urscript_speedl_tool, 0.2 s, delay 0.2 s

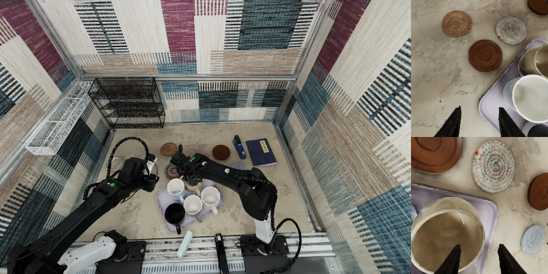R -49 785 401, 6 91 40, 71 -32 63, 44. L -251 733 360, 21 79 58, 94 1 -34, 44. Camera 901, -1 78 63, 100 1 0

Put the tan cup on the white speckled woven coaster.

speedl(in_tool([0.004, -0.002, 0.016, 0.00, 0.02, 0.00]), a=5) # right
rq_move(135) # right
speedl(in_tool([0.000, 0.000, 0.000, 0.00, 0.00, 0.00]), a=5) # left
rq_move(136) # left
